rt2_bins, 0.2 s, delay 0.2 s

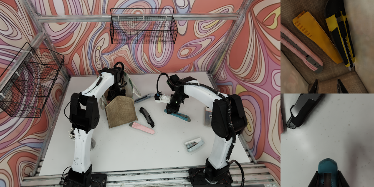R 337 -150 89, -1 20 -98, 90 -42 -9, 27. L 405 148 93, -4 -9 -99, -3 -100 9, 27. Camera -110 46 827, 62 -3 -78, -5 -100 0

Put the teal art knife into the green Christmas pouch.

0 130 141 146 140 138 107 211 129 126 144 123 122 127 177
